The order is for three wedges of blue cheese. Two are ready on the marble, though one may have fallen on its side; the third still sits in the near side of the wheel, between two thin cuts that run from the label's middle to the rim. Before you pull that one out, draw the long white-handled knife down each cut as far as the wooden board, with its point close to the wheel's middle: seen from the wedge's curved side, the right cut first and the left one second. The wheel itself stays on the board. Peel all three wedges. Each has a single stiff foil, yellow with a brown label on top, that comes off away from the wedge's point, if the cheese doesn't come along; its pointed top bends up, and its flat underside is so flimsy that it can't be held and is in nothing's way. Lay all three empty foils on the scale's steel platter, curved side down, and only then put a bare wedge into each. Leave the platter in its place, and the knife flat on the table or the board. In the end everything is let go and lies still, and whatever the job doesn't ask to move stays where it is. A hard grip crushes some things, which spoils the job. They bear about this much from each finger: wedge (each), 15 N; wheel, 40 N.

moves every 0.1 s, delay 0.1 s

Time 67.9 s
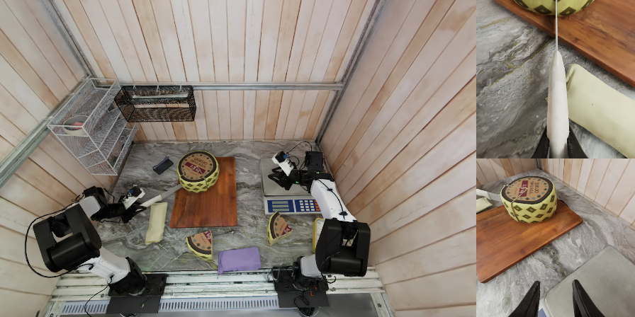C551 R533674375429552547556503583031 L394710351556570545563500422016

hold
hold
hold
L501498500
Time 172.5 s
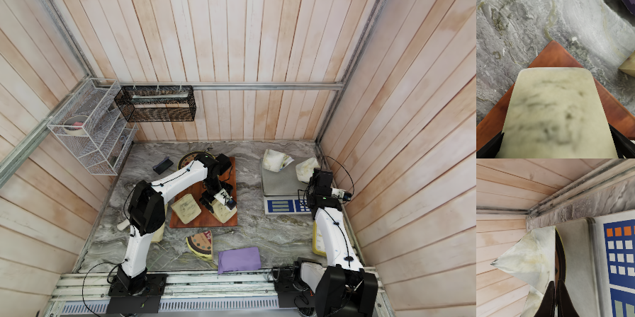C551 R583682361534565567487574434001 L479704351518596478429498430094

L503502503
L503502503
R498501501 L503502503
R498501501 L503502503
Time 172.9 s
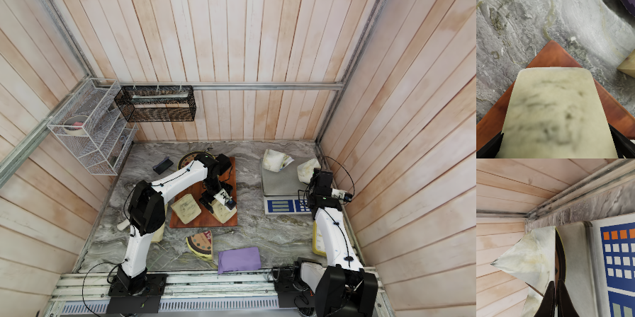C551 R584682361536566566487574434001 L479704351518596478429497430094

R498501501 L503501503
L503501503
L503500503
L503499503
L503499503
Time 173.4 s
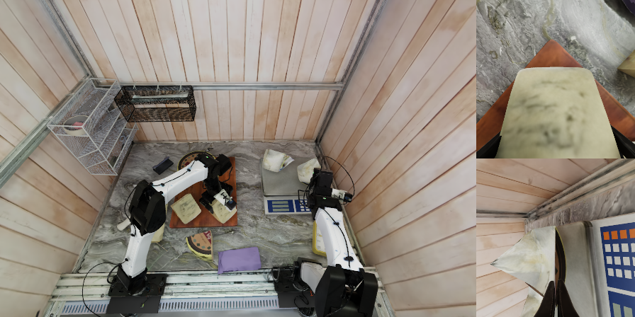C551 R584682361536566566487574434001 L479705351517596477429496430094

L503498503
L503498503
L503498503
L503497503
R502506500500495501500 L500491502
R504512500501490501500 L498484501
R506516500502486500500 L496472503
R505513503504483499500 L495461504
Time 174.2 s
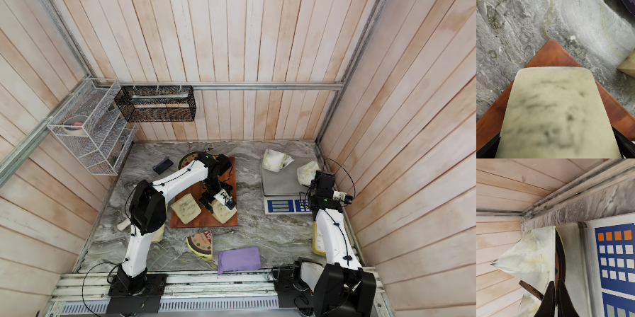C551 R585687359533568566487572432001 L479704351517596477429496430094

R501504508506484498500 L494455504
R499499510506486497500 L494455503
R497497511506490497500 L495465501503502498500
R498499509505493497500 L496475500504502497500
